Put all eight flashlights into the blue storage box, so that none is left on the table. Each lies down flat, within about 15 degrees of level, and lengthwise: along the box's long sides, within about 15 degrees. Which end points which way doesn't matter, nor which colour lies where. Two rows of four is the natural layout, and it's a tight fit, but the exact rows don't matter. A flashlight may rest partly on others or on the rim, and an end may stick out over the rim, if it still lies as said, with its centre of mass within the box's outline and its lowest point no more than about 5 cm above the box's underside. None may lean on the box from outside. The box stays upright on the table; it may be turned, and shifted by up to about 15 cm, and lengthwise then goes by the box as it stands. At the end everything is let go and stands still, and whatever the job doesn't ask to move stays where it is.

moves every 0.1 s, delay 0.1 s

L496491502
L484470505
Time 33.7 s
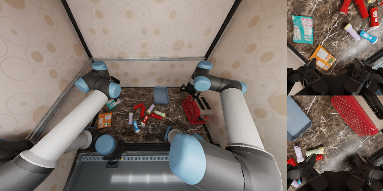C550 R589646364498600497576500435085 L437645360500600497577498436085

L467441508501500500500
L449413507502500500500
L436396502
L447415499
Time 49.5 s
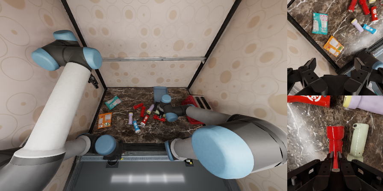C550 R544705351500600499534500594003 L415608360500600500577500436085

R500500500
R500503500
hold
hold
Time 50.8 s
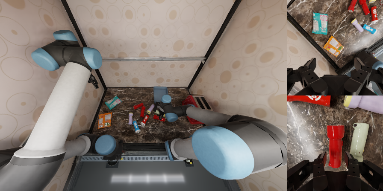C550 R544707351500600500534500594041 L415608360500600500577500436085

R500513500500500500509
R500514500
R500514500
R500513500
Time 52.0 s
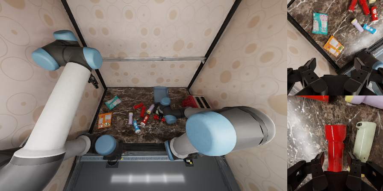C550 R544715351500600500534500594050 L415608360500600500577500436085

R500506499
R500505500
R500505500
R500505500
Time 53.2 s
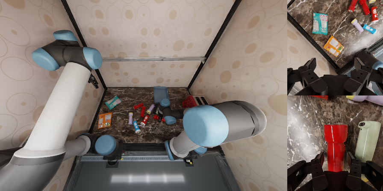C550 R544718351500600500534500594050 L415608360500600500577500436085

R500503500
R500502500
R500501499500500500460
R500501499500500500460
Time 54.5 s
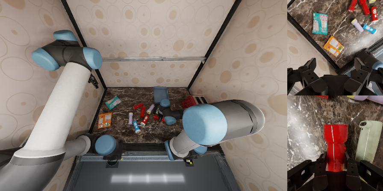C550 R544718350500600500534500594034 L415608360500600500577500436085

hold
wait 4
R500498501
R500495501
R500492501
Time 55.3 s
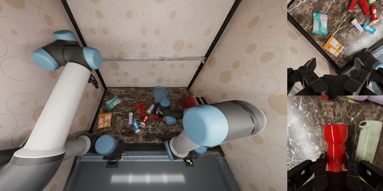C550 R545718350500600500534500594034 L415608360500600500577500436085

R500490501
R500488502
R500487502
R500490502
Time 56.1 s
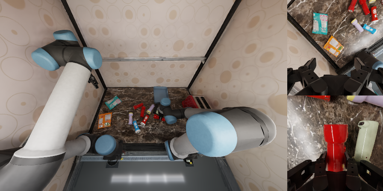C550 R545714350500600499534500594034 L415608360500600500577500436085

R500498503
R500499502
hold
hold
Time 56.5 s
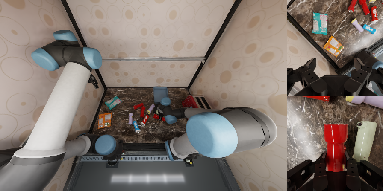C550 R545714350500600500534500594034 L415608360500600500577500436085

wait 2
R500495500
R500489500
R500483500
R500479500
R500477499
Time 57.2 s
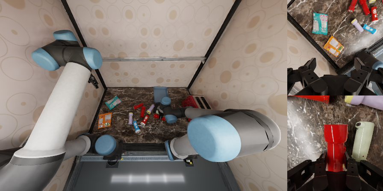C550 R545711351500600500534500594034 L415608360500600500577500436085

R500476499
R500477499
R500477500
R500477500
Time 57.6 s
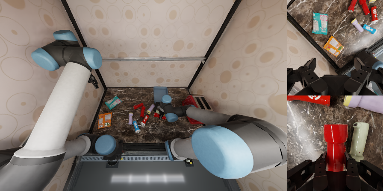C550 R545705350500600500534500594034 L415608360500600500577500436085

R500476500
R500476500
R500475499
R500475499
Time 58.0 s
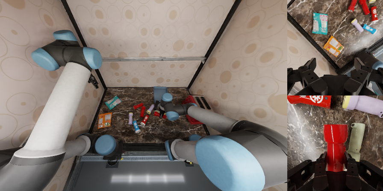C550 R545700351500600500534500594034 L415608360500600500577500436085

R500477499
R500483500
R500489500
R500494500
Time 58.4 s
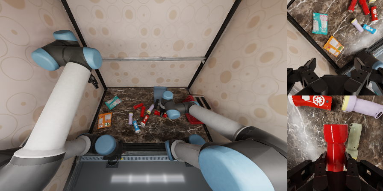C550 R545695350500600500534500594034 L415608360500600500577500436085

R500497500
hold
hold
hold
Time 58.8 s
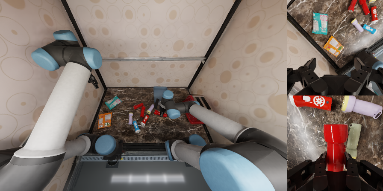C550 R545694351500600500534500594034 L415608360500600500577500436085

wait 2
R500500502500502500490
R501498510500506500490
R503496523500514500490
R506494538500522500490
R509492554500531500490
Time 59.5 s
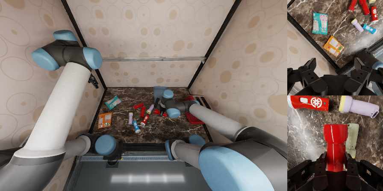C550 R545693354500600500540500592034 L415608360500600500577500436085

R513492568500539500490
R518493579500545500490
R522495588500550500490
R527499593500553500490
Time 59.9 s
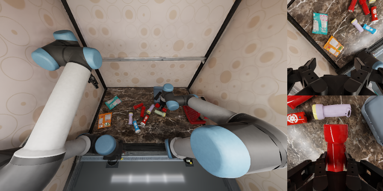C550 R548691370500600500568500574034 L415608360500600500577500436085

R532503596500554500490
R535507595500554500490
R537510590500552500490
R537512582500548500490
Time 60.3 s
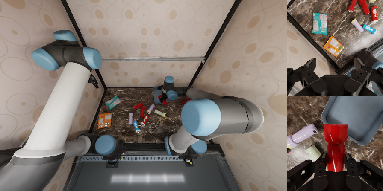C550 R556691393500600500593500537034 L415608360500600500577500436085

R535513572500543500490
R530513559500535500490
R523511543500526500490
R515508528500517500490
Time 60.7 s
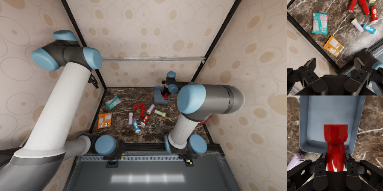C550 R563693410500600500600500503034 L415608360500600500577500436085

R509506516500510500490
R505504508500505500490
R502503504
R501503502
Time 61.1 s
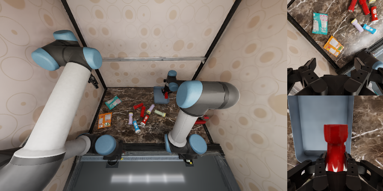C550 R566694413500600500600500495034 L415608360500600500577500436085

R501503501
R500502501
hold
hold
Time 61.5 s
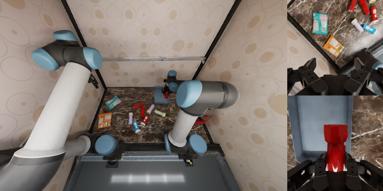C550 R566695414500600500600500495034 L415608360500600500577500436085

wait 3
R500506500
R500512500
R500514500
R500518499
R499521498
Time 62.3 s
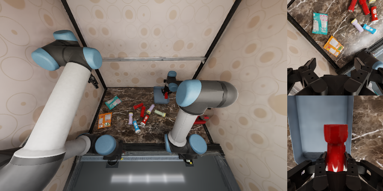C550 R566697414500600500600500495034 L415608360500600500577500436085

R499520497
R499522497
R499523497
R499520497
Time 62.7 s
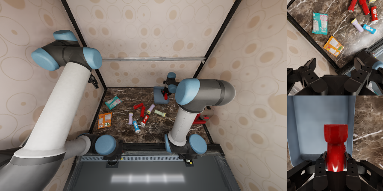C550 R566702414500600501600500495034 L415608360500600500577500436085

R499522497
R499523497
R499521497
R499522497
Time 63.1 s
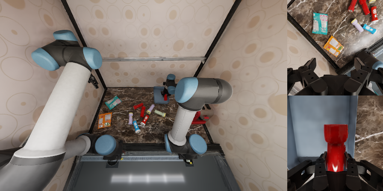C550 R566706414500600501600500495034 L415608360500600500577500436085

R499523497
R499520497
R499522497
R499523496
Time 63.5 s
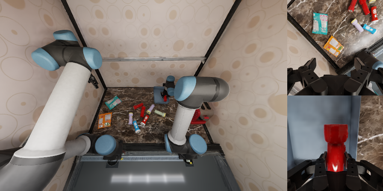C550 R566711415500600501600500495034 L415608360500600500577500436085

R498520496
R498518496
R498514497
R499510497499500500514
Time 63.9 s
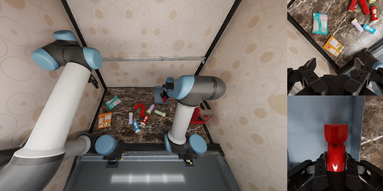C550 R566715414500600501600500495034 L415608360500600500577500436085

R499506497499500500508
R499504497499500500508
R499503497499500500508
R499496497500499500505
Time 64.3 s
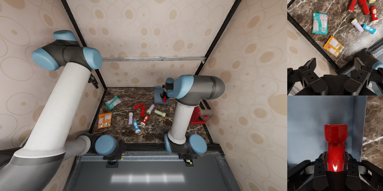C550 R566716414500600500600500494043 L415608360500600500577500436085

R499490497
R499484497
R499478498
R499481498
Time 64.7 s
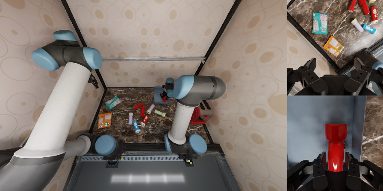C550 R565715414500600500600500495042 L415608360500600500577500436085

R500479500
R500478500
R500475501
R500473501
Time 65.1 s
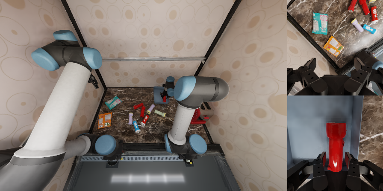C550 R565710413500600500600500495042 L415608360500600500577500436085

R500478501
R500483501
R500487502500500500514
R500490502500500500514
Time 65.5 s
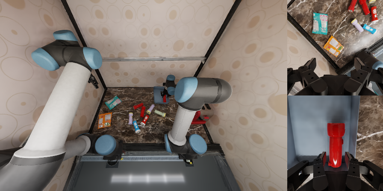C550 R565706413500600500600500495042 L415608360500600500577500436085

R500493502500500500514
R500495501500500500514
R500497501
R500498501
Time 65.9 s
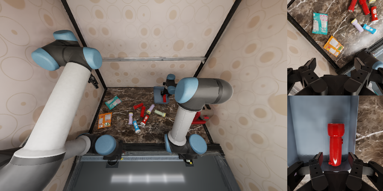C550 R565705413500600499600500495056 L415608360500600500577500436085

hold
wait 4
R498500498500499500500
R494500492500494500500
R488500482500487500500
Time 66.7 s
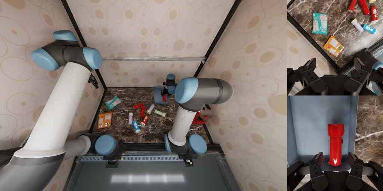C550 R565704414500600500600500496056 L415608360500600500577500436085

R481500470500478500500
R475501457500469500500
R470501446500462500500
R467502437500456500500
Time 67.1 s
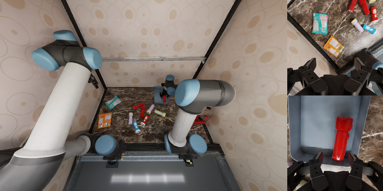C550 R560704406500600500599500515056 L415608360500600500577500436085

R466503430500452500500
R466505426500449500500
R468506424500448500500
R472508425500450500500
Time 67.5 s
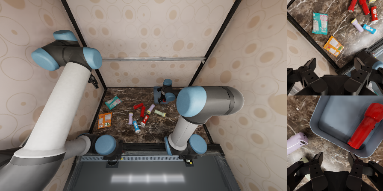C550 R552704390500600500585500553056 L415608360500600500577500436085

R476508429500453500500
R480508437499458500500
R485508447499465500500
R489507460499474500500
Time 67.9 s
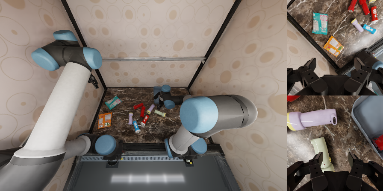C550 R547706374500600500559500581056 L415608360500600500577500436085

R493505473500484500500
R496504483500491500500
R498503490500495500500
R499502494
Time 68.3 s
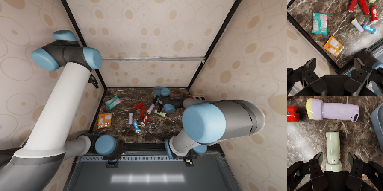C550 R545706368500600500548500588056 L415608360500600500577500436085

R500502496
R500502497
R500501498
hold
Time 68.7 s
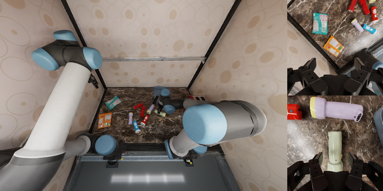C550 R545707367500600500546500589056 L415608360500600500577500436085

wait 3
R500506501
R500512501
R500515501
R500519500
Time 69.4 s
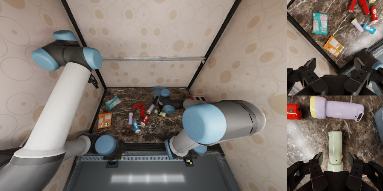C550 R545708367500600500546500589056 L415608360500600500577500436085

R500522500
R500521500
R500522500
R500523499
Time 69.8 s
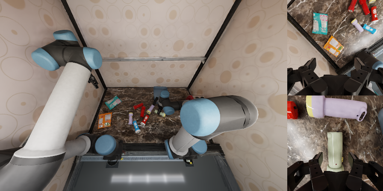C550 R545713368500600501546499589056 L415608360500600500577500436085

R500521499
R500517499
R500512499
R500507499499500500460
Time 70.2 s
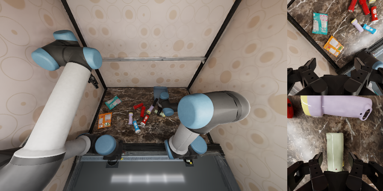C550 R545717368500600501546499589056 L415608360500600500577500436085

R500504499499500500460
R500503499499500500460
R500502500
R500501500500500500460
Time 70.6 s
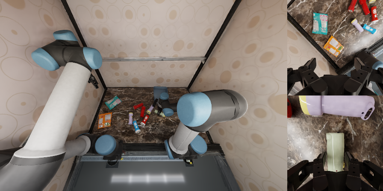C550 R545718367500600500546500589034 L415608360500600500577500436085

R500499500500500500466
R500499500500500500466
R500499500500500500466
hold
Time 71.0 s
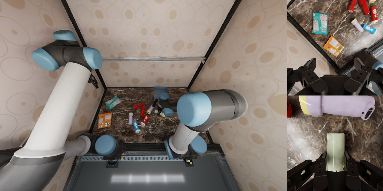C550 R545718367500600500546500589034 L415608360500600500577500436085

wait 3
R500493500
R500487500
R500481500
R500476501
R500474501
R500476502
